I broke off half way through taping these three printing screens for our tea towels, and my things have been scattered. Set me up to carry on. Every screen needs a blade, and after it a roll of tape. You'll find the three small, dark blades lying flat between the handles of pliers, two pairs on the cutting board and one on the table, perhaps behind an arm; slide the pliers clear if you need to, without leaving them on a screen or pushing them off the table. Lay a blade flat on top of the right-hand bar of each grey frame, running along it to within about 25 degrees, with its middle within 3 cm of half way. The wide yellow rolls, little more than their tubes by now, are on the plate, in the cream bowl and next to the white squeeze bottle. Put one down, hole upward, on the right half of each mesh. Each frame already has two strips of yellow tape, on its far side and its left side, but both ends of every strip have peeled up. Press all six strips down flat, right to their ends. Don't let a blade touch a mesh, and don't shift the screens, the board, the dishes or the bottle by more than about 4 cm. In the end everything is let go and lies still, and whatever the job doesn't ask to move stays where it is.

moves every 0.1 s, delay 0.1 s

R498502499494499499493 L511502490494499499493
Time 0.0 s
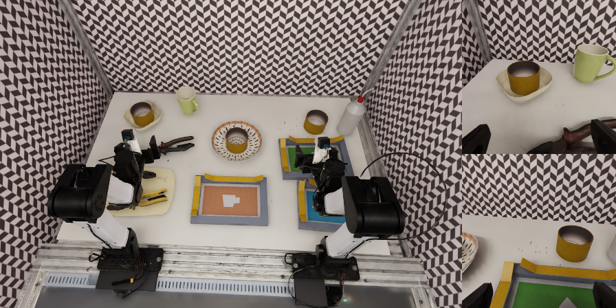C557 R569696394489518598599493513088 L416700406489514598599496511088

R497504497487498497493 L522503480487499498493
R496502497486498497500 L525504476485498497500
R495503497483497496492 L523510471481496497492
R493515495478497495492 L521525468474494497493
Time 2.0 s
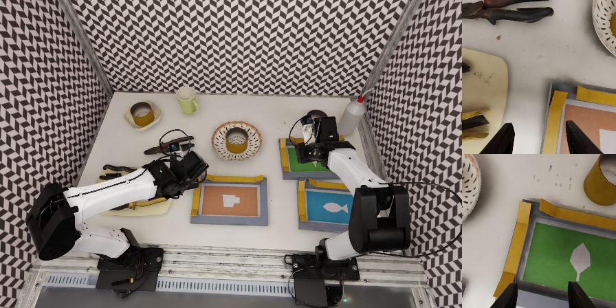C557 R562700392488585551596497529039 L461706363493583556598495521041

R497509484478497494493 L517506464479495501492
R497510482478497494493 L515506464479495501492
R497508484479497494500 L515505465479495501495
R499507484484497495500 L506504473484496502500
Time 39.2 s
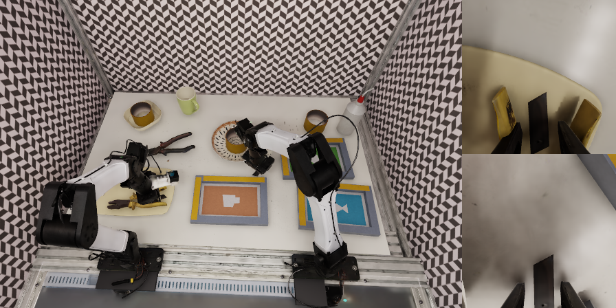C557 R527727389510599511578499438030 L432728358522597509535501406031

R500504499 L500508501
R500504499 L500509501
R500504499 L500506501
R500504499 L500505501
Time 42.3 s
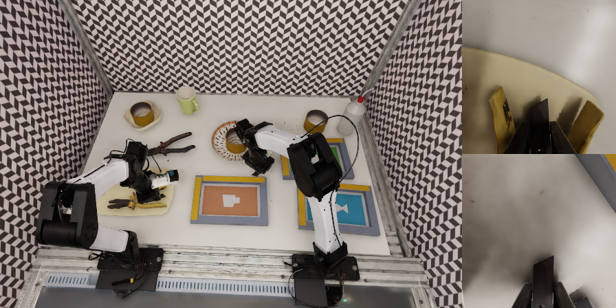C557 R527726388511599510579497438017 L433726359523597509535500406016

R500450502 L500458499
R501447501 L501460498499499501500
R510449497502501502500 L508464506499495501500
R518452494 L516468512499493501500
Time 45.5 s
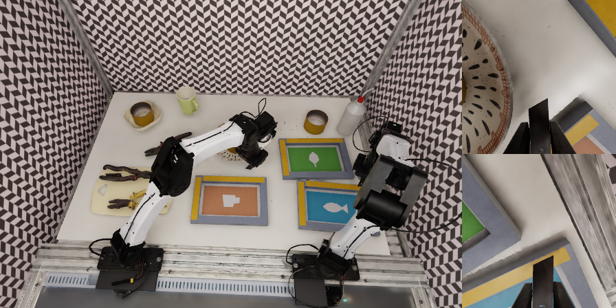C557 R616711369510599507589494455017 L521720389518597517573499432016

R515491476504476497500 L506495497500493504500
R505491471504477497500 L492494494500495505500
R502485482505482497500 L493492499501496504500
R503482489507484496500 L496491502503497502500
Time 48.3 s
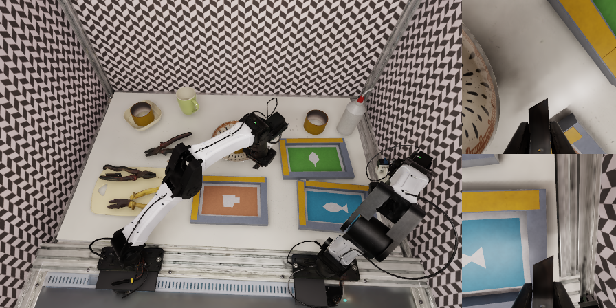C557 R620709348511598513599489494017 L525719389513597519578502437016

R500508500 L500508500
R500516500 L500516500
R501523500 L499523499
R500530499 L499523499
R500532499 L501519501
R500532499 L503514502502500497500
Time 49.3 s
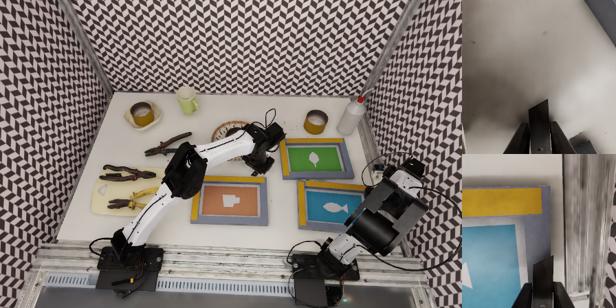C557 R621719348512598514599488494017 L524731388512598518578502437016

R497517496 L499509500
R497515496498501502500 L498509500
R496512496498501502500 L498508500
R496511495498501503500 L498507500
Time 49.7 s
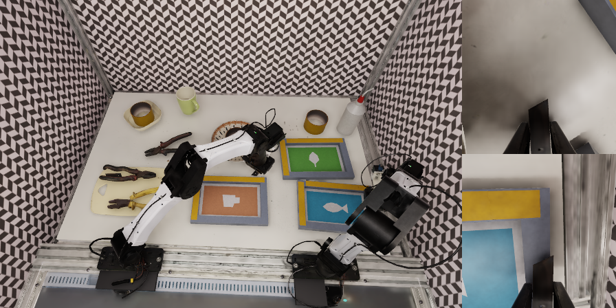C557 R621720349513598515599488494017 L525731389513597519578502437016

R495510495498501503514 L497505499500500501514
R495510495498501503511 L497504499500500501512
R495495496498500503506 L496493499499500501507
R496481496 L495483498
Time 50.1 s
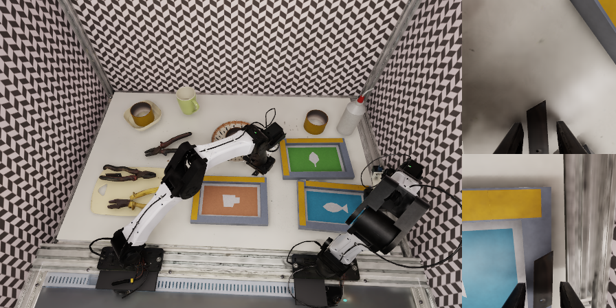C557 R621720348512598514599488494028 L525731389514597519578501437028

R492468499499501502500 L495471497
R488458502 L495463496
R474469505499504502500 L490464493
R460485507498507504500 L487465490
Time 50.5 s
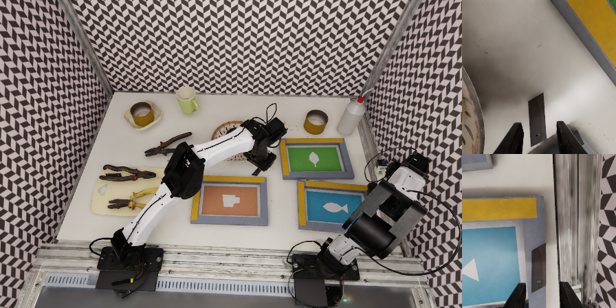C557 R620709351514598517599487494028 L526724389514597519578501437028

R453499507497509505500 L486463489
R454503506497512504500 L480464491501495500500
R457504505497514503500 L474466493502490499500
R458504505497516502500 L467473494502486499500
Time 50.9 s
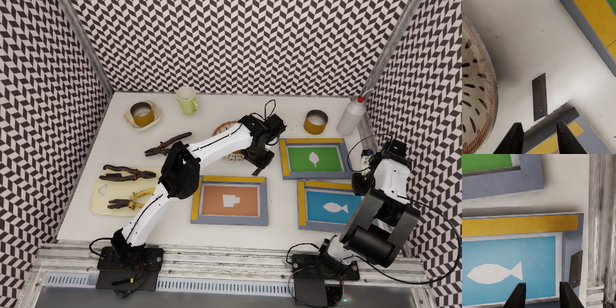C557 R604708357509598516599492492028 L520718385511598517579502438028

R460504506498516502500 L465481499503483499500
R460504506498517501500 L464488502503481499500
R462504506498517501500 L461491506504479499500
R462504508498517500500 L459491508504478499495
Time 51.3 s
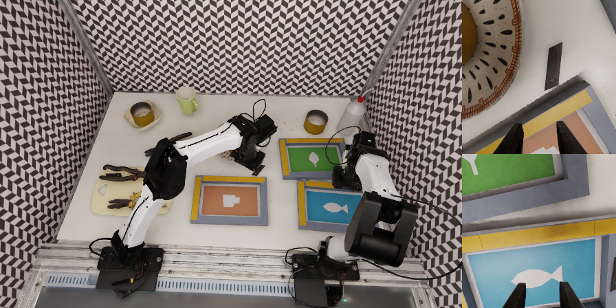C557 R590708362508598516599494484028 L511716382508598518587502450028

R464503510498517500500 L460489508505478499495
R465502513499516500500 L461488507506478499500
R465501514500516499500 L461489506505478499500
R465501514500516499500 L460491505505478499500
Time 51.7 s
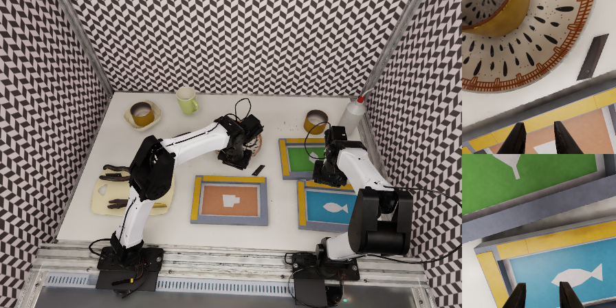C557 R576709367507599514597497475028 L499715382503598520594503467024

R465502514499516499500 L459492505505478500500
R465502515499516499500 L458492504505478500500
R465502514499516499500 L458492503505478500500
R465502514500515498500 L457492503504478500500
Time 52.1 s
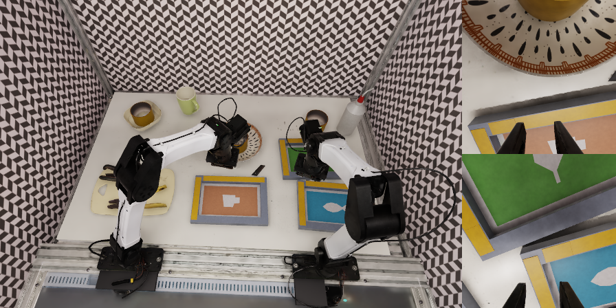C557 R562709373506599513594498466028 L488715382499598522599504486024

R465502513500515498500 L457493503504478501495
R465502514500514498500 L457494503504478501495
R466502514499514498500 L457495501504479502500
R466503514499514498500 L456495500504479502500
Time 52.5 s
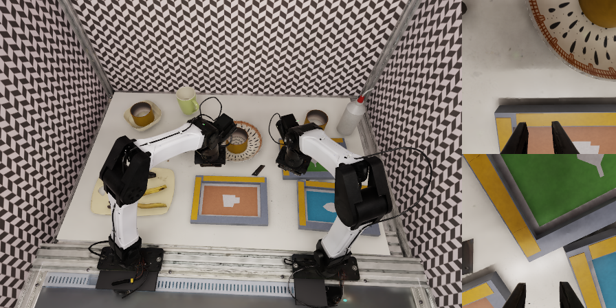C557 R549709379506599513591501458028 L477714382494597523600504506020

R466504513499514497500 L456494500504479501500
R466504512499513497500 L455494499504479501500
R466504512499513497500 L455495499503478502495
R467504512499513497500 L456496499503479502495
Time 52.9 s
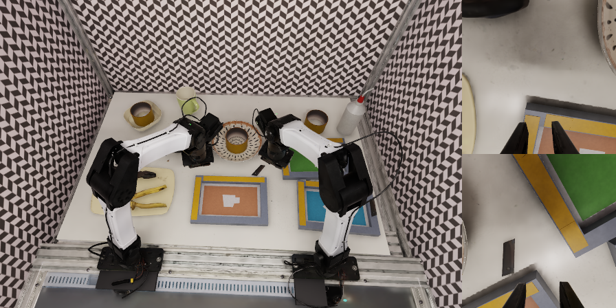C557 R535709385504599513586503450028 L466714382490597522597504525018

R467505512499513496500 L456497498503479503500
R481506505499510495500 L451497496503477503500
R495506499498508495500 L448496495503476503500
R507506495498506494500 L456496496503480503500
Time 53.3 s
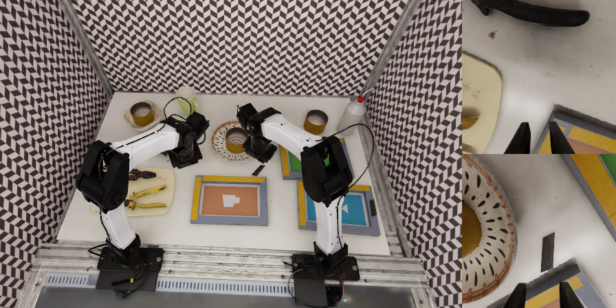C557 R525710390504599514583505444028 L456714382486597521591504542016

R509504497498504494500 L455497496503479503495
R508504498499503494500 L454498494502478503495
R508504499499502494500 L457498494501481503500
R507505499499502495500 L455497493502480503500
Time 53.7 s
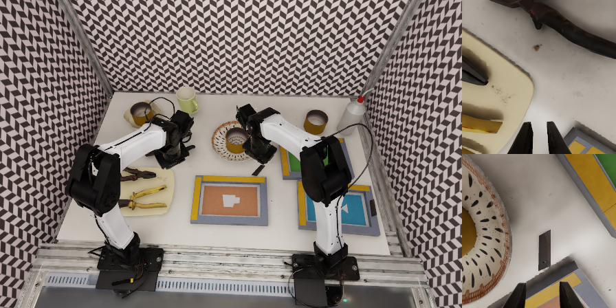C557 R526710389507599512581502441028 L443714382481596519579504561011

R504504499499501497500 L453497492502479503500
R502502500 L458498491501481503500
L455498492501480504500
L454499491501479504500
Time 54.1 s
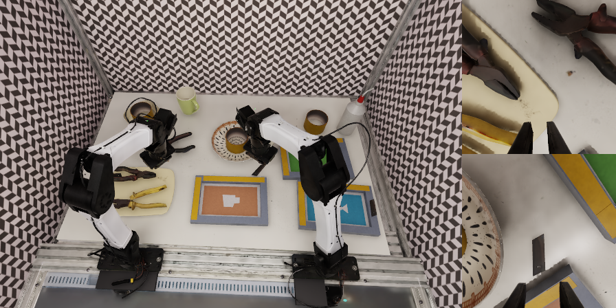C557 R527711388510599511580499440028 L433714382478596516568503574011

L459499489500481504500
L456498489500480504500
L455498489500479503500
L459498489500482503500
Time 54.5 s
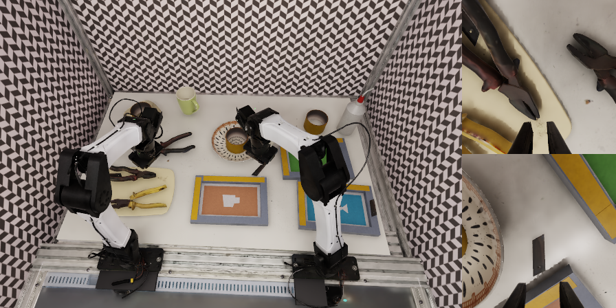C557 R527711389510599511580499440028 L422714382475596512553503585011

L457498488500480504500
L457498488500480504500
L461498488499482503500
L458498488499481503495
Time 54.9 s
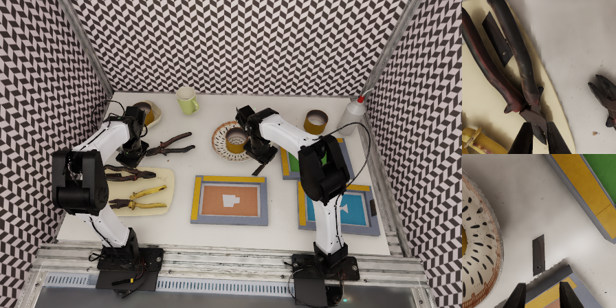C557 R527711389510599511580499440028 L408714381472596508532502595011

L462498490499482503495
L463499491499482503500
L473500492498487503500
L477501491497489503496
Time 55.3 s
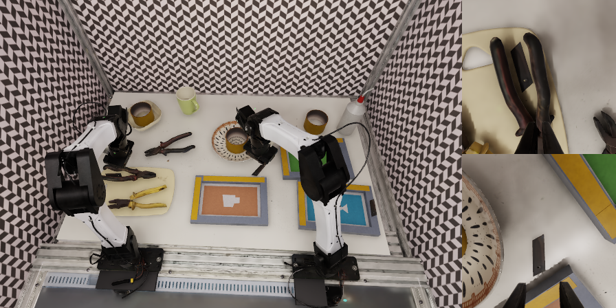C557 R527711389510599511580499440028 L400714381471596505518500598003

L479501492497490503500
L478500492497490503500
L479501491497490503500
L482501490496491502500
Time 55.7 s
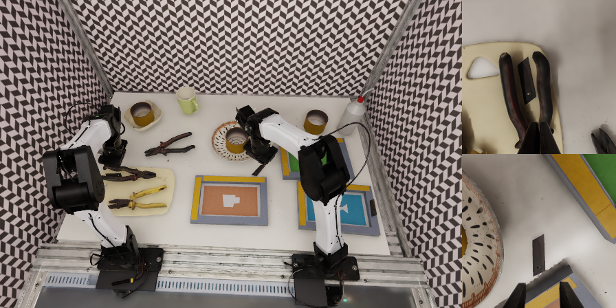C557 R527711389510599511580499440028 L395714381470595503509499600000

L483501491496492502507
L484500491496493502500
L485501490496493502500
L486501489496493502500
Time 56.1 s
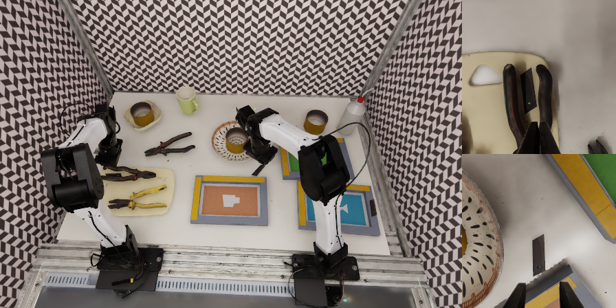C557 R527711389510599511580499440028 L392714382470595502504499600000

L489501490496494502500
L491501490496496502500
L493501491496497502500
L493501490496497502500
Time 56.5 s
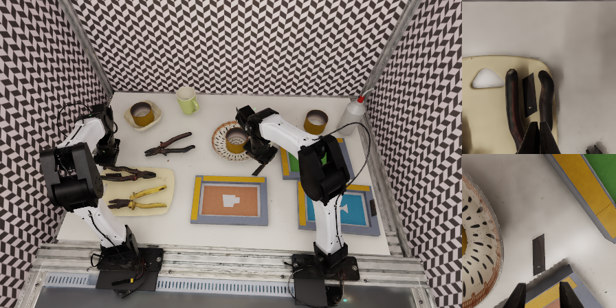C557 R527711388509599511580499440028 L390714381470595501501499600000

L493501490496497502500
L494501490496497502500
L495501491496498502500
L497501494497499501500
L498501496
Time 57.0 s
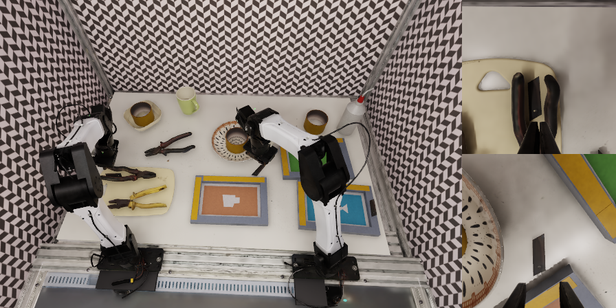C557 R527711388509599511580499440028 L389714380469595499499501600000

hold
hold
hold
hold
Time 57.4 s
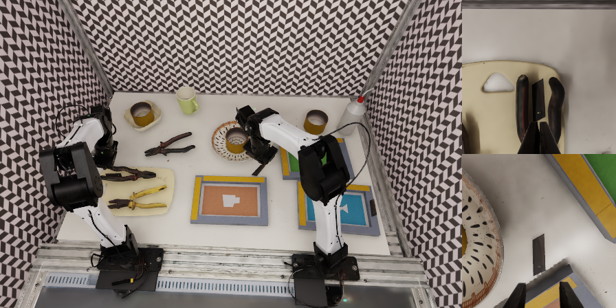C557 R527711388509599511580499440028 L388714379468595497499503600000

R499507501 L500506500500500500490
R497513501 L498513498
R497520501 L497520497
R497524499 L497525496
R499526497 L498525498
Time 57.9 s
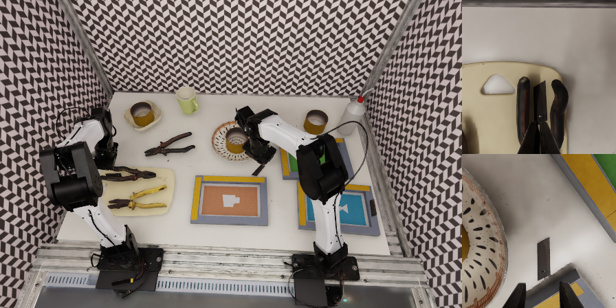C557 R526714390509599512580500440028 L388717378469595496498503600000

R499525497 L499524501
R499524497 L499523503
R499523497 L499524503
R499520497 L499519503
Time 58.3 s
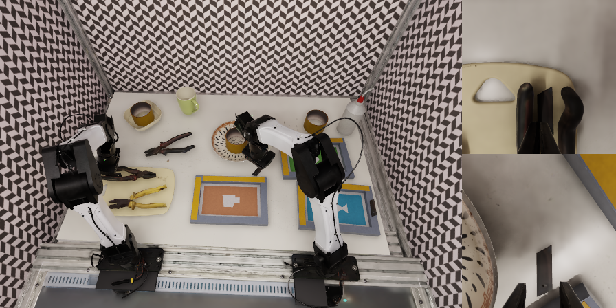C557 R526720390509599512580500440028 L388724377469595495497504600000

R499517496 L499513502
R499514496 L499507503502502501514
R500512495 L499505503501502501510
R500512495 L500505502501502500519
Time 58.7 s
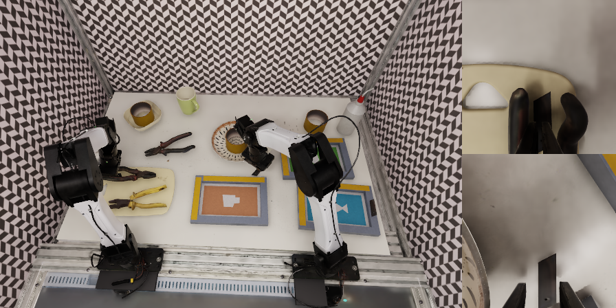C557 R526725390509599512580501440028 L387727378468595497497502600011

R501512494 L500505501500502500510
R501511494 L500505501500502500517
R501509493 L501505502500502500511
R501507493 L501507502500502500506
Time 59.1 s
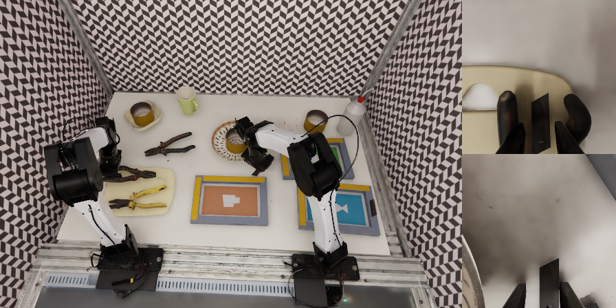C557 R526726391509599513580501440028 L387727378468595497497502600031

R501506493 L501510502
R501506493 L501511502
R501506493 L501513501
R501505493 L502511501
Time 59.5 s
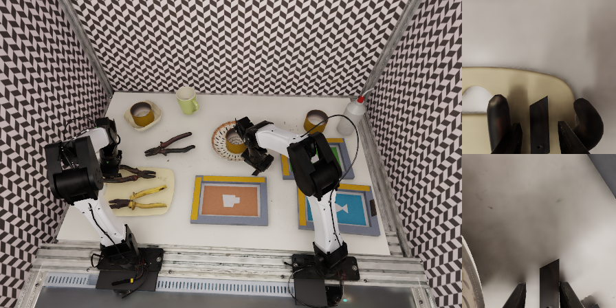C557 R526726391509599513580501440028 L387728379468595497497502600031

R501505493 L502509500
R501505493 L502507500
R501505493 L502506500
R501505493 L502506499
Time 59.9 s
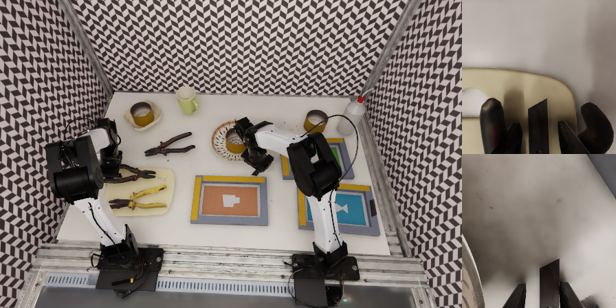C557 R526726391509599513580501440028 L387729379467594497497502600031

R501505493 L502506499
R501505493 L502505499
R501505493 L503505499
R501505493 L503505499
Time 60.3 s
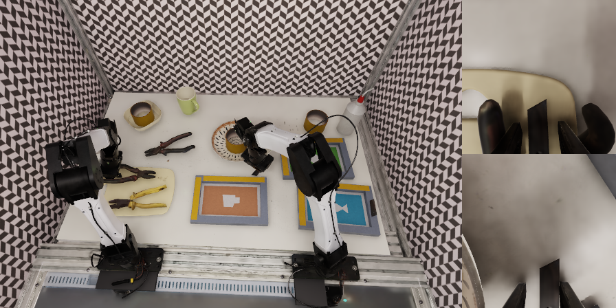C557 R526726391509599514580501440028 L386729379467594497498502600031

R501505493 L503505499
R501505493 L503505499
R501505493 L503505499
R501505493 L503505499
R501505493 L503505499
R501501493 L503505499
R501496493 L503505499
R501492493498501499505 L503505499
R501488493498501500505 L503505499
R502488493 L503505499
R502489494 L503505499
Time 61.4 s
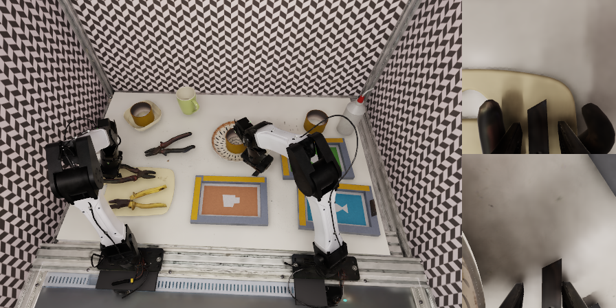C557 R526726390510599513580500440033 L386729379467594497498502600031

R502489495 L503505499
R501489496 L503505499
R501490497 L503505499
R501492497 L503505499
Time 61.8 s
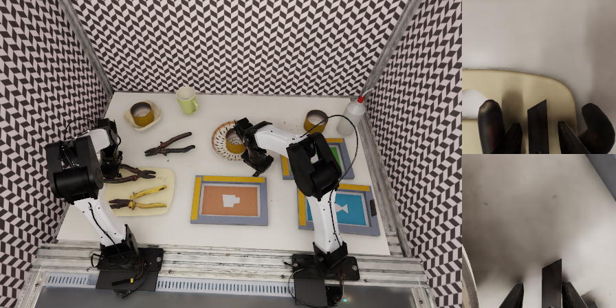C557 R526726389510599512580499440033 L386729379467594497498502600031

R500494498 L503505499
R499497500 L503505499
R499499502 L503505499
R499501502 L503505499
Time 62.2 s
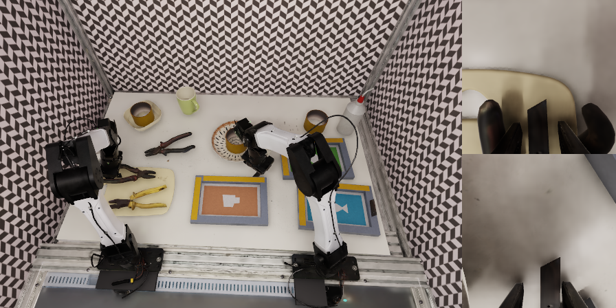C557 R526726388510599510580498440033 L386729379467594497498502600031

R500504502 L503505499
R499506503 L503505499
R499505504 L503505499
R499505504 L503505499
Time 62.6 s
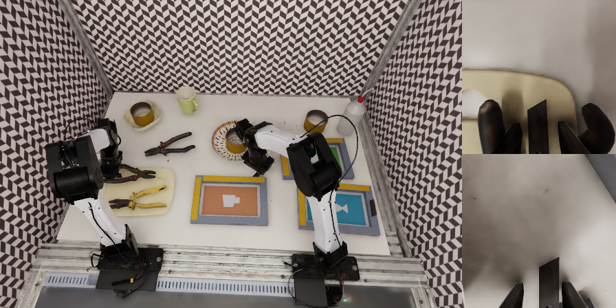C557 R526727388510599510580498440033 L386729379467594497498502600031

R499505504 L503505499
R499505504 L503505499
R499505504 L503505499
R499505503 L503505499
R499505503 L503505499
R500505502 L503505499
